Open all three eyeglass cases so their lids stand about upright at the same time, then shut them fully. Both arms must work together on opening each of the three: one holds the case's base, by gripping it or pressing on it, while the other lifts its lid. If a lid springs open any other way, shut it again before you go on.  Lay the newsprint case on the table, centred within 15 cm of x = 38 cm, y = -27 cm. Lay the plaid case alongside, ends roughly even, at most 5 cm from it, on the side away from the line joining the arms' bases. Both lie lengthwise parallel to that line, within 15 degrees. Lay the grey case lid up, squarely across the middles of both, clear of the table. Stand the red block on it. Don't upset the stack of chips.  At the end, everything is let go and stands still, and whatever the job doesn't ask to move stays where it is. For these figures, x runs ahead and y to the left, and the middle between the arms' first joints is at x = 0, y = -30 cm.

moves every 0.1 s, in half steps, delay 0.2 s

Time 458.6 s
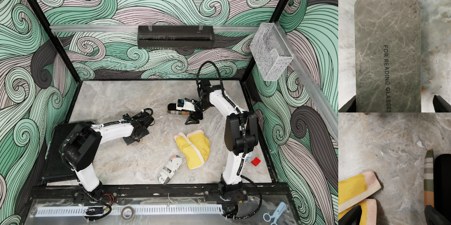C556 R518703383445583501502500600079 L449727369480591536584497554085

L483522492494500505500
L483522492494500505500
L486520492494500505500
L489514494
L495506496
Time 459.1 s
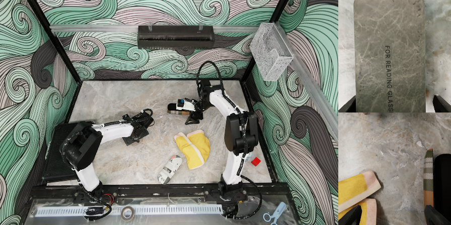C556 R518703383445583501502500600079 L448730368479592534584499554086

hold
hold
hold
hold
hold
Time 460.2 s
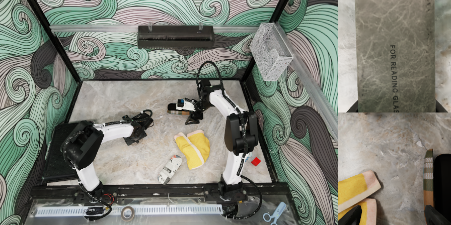C556 R518703383445583501502500600079 L447730368479592534584500554068

L500458500
L505430496501510498490
L510402493503520500490
L527412488507554498490
L543436477509584494490
L555468461508616496490
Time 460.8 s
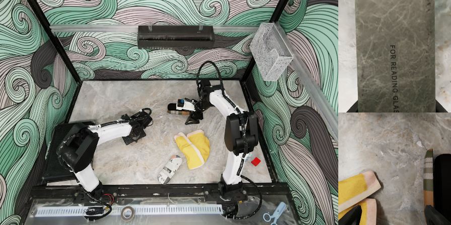C556 R518703383445583501502500600079 L447722366482592534588500547068

L567488451507636498490
L581486459510648493490
L594478466515656486490
L599474465516658482490
L599472462517660480490
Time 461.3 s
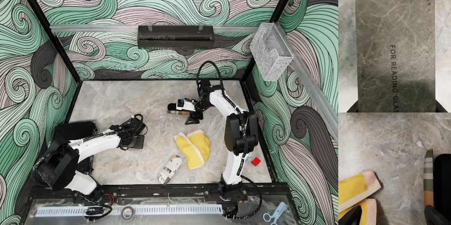C556 R518703383445583501502500600079 L455722352513594531593499464068

L596472460516656479490
L590472458516650479490
L575490467513622480490
L565506477512598481490
L550516490512564481490
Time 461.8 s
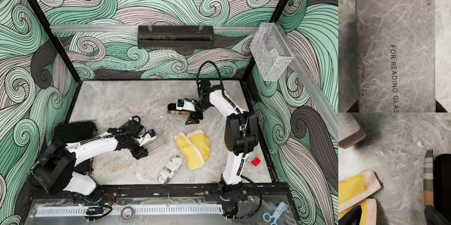C556 R518703383445583501502500600079 L466723343535593510539495408068

L543520503512538481490
L540512510510522480490
L536508509509512482490
L533498510508510483490
L528494506505506486490
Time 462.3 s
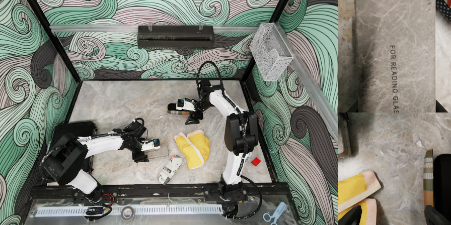C556 R518703383445583501502500600079 L468730341539592502516495401068

L526494505505506486490
L526494505505506486490
L526494505505506486524
L526494505505506486524
L526494505505506486521
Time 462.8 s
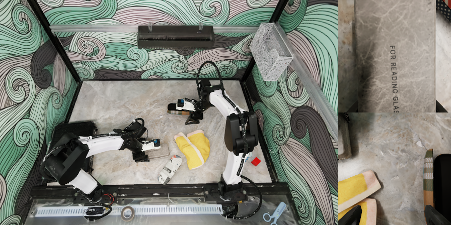C556 R518703383445583501502500600079 L469730341540592503516496401080

L523492503501506488500
L516494499500504493500
L508496499
L498478499
L491462498
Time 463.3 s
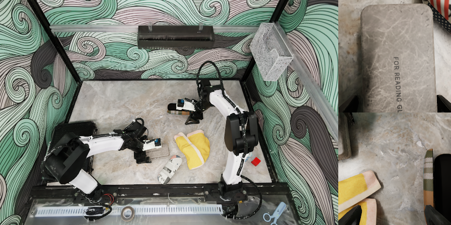C556 R518703383445583501502500600079 L471729342544590503514497401091

L482430497
L480398500
L513406477502474501500
L542434444496448505500
L576474410492416511493
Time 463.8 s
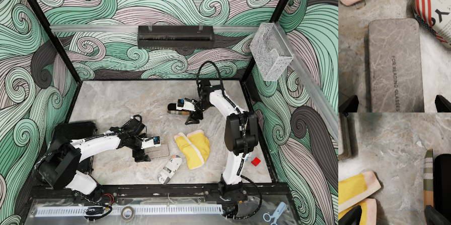C556 R518703383445583501502500600079 L471718343547588506514499401091

L593494405490388513493
L588498431496376512492
L586490460503370510500
L561486486508388506500
L530486503510410503500
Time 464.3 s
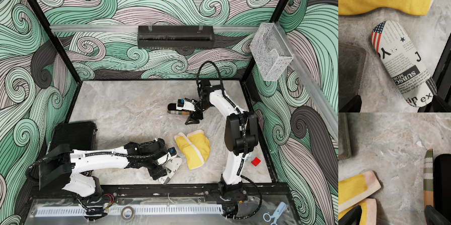C556 R518703383445583501502500600079 L493716318535592516552495415081

L494488521510438503500
L482488527512458504500
L483488525510474503500
L489488522510484503500
L491486518510488503500
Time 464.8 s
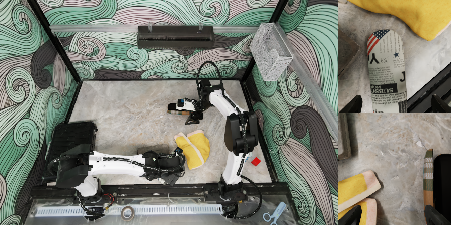C556 R518703383445583501502500600079 L498716317527593527577496437081

L491488518510490503500
L494488515509492504500
L496492509506496502500
L498496506
hold
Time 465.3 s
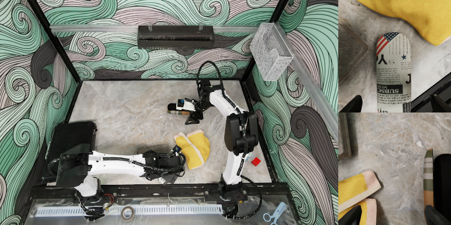C556 R518703383445583501502500600079 L497715319524592531581499441081

hold
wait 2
L502520501
L504540505500504500500
L507568510
L509588514
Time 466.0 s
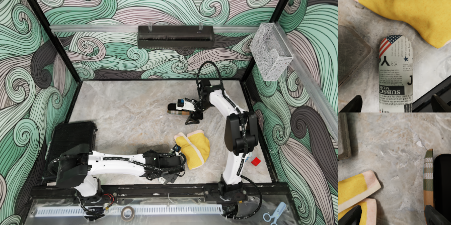C556 R518703383445583501502500600079 L497716319524592532581500441081

L514576515
L518554519499502494500
L519524515499502492500
L516510509499502492500
L509506504499502494500
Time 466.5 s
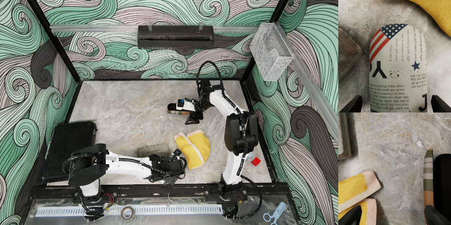C556 R518703383445583501502500600079 L498729321522592532580502440081

L503508502
L499508502
L498510503
L496508502
L499506502
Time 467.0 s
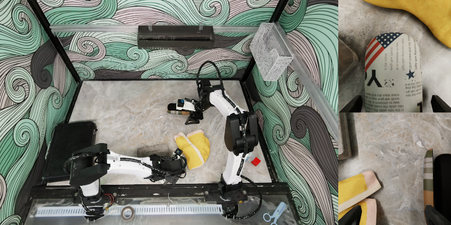C556 R518703383445583501502500600079 L499729321524591533580501440081

hold
hold
hold
hold
hold
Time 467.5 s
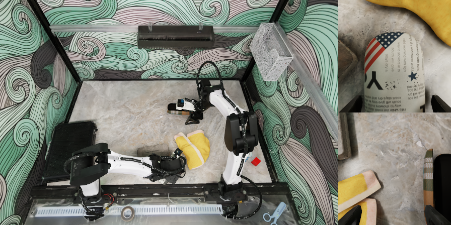C556 R518703383445583501502500600079 L499730321525592532579500439081

L498500499500500500460
L498500499500500500460
L500500500500500500469
L500500500500500500470
L500500500500500500470
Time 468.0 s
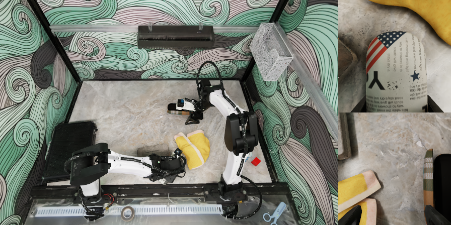C556 R518703383445583501502500600079 L499730321524592532580500439061

L500500500500500500470
L500480500
L500460500
L496426509500504500490
L495394519500506497490
L486388558500520493490
L480398590502532491490
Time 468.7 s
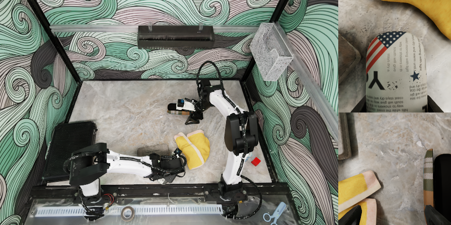C556 R518703383445583501502500600079 L497726322521593530579502439061

L460430623502548494490
L453452638502562494490
L460462643503576490490
L468460644504584485490
L480470645505588484490
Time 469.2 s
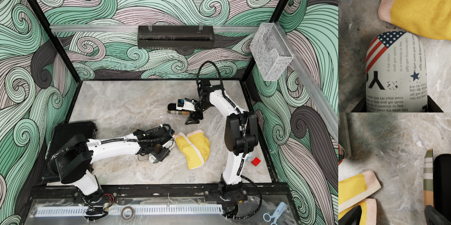C556 R518703383445583501502500600079 L483717351529593521565498424061

L479486640504592485490
L473496635504592485490
L469498630502590487490
L473494615502582484490
L477492593501574486490
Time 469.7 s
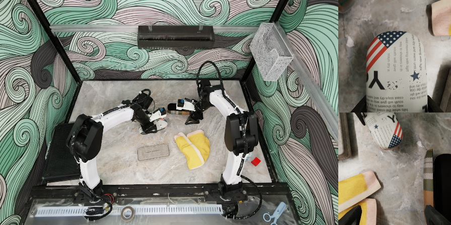C556 R518703383445583501503500600079 L472720386538592506527495404061

L491508546497558488490
L501526508496542489490
L510530480493528490490
L517524480494518491490
L519512485496512489490
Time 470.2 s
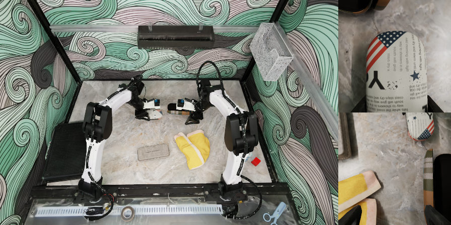C556 R518703383445583501503500600079 L467726398540592497502496400061

L520506490497508490490
L519500492498506489490
L519494495498504489490
L520492493497504490490
L522488494497502490490
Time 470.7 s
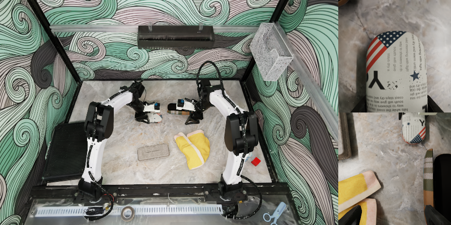C556 R518703383445583501503500600079 L467730397540591495499495400061

L520488493497502490524
L518488496497502490524
L515488496497502490520
L511492498
L507494500
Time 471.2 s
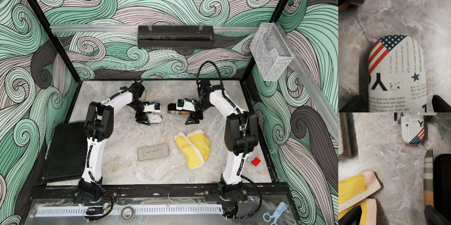C556 R518703383445583501503500600079 L468729396543590494498494400083

L503496500
R484502505 L494480501
R467502510500500497500 L488462499
R420506530499498492500 L443456502502498464500
R378510545500496487500 L402456503504494428500
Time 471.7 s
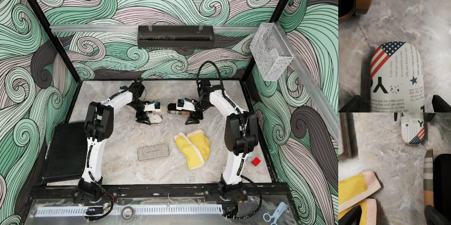C556 R518703383445583501503500600079 L469726397545589494497494400083

R346526557496498482500 L371464505505490404500
R346542554493502480500 L375458523515488394500
R362562553491506478500 L434472518522498414500
R375576549490508477500 L483500502520506437500
R419596531490508480500 L516526485511510463500
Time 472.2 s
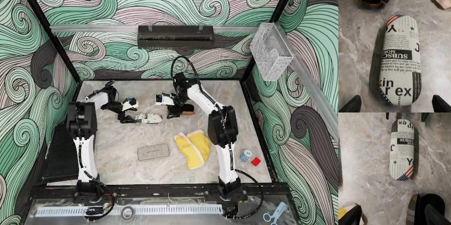C556 R484704395451587501495496600079 L444723400583555502505496400083

R456606515490508483500 L516534485504508478500
R492596497489508484500 L508520489503504490500
R500576503494508491500 L505510494502502494500
R501558508496506495500 L503504492
R498546506 L502506491
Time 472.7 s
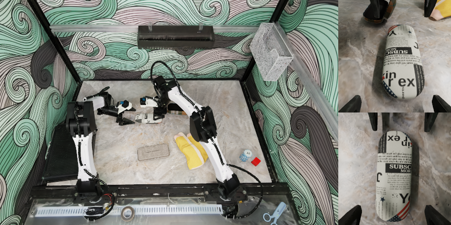C556 R475716397457590499497500600079 L446726399589546501501499400083

R497532508 L503506490
R498532506 L501506488
R499532504 L502506491
R499532504 L500504493
R500530503
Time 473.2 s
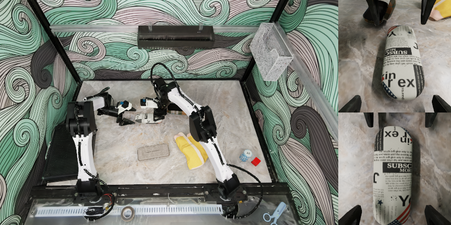C556 R475718397457590499498500600079 L447727398589545501501499400083

R500522503
R499508502
R499496502
R497494500
R498494499
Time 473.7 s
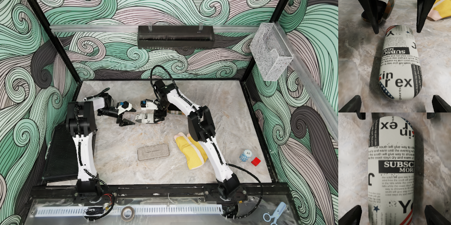C556 R476723398459591498499502600079 L447727398590544500501499400083

R498494499
R500496500
R500494500
R500494500
R498494499
R500496500
R500496500
R500496500
R498496499
R500496500
R500496500
R500496500
R500496500
R501504496502500501495 L514506495500502500495
R503514490502502501495 L529512492500504500495
R503514490 L532520491500504500492
R500500497 L528522496502504501495
R493480510509502504500 L516518502
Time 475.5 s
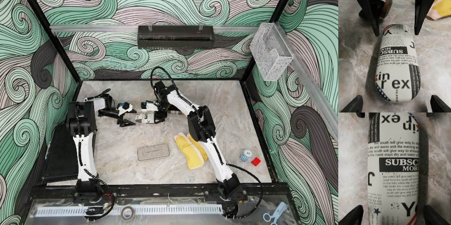C556 R477728395461592495499505600075 L449729396590544498499498400077

R493474510509502504500 L505516506
R497476508508502503495 L502514504500500500495
R496478505506502502495 L502512504500500500495
R498482503505502504492 L500512503499500502492
R498484503503500502492 L500512503499500502492
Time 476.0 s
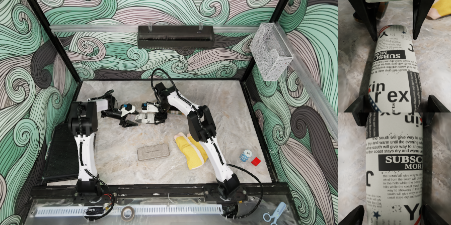C556 R477727396460592498500502600069 L451730396590543498498500400069

R497490500502500501492 L500514503498500503492
R499496502502500501492 L500512503498500503492
R499498502500500500492 L499512502499500504492
R499498502500500500492 L497512500498500506492
R499498502500500500495 L498512499498500506492
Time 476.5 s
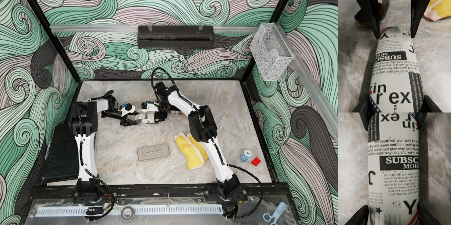C556 R477725397459591499501501600060 L451730396591542498498500400058

R499498502500500500495 L498512499498500506495
R499498502500500500506 L498512499498500506495
R497496500512500501500 L498510499499500504506
R498494499522500501500 L498510499
R500488497543500500500 L498510499
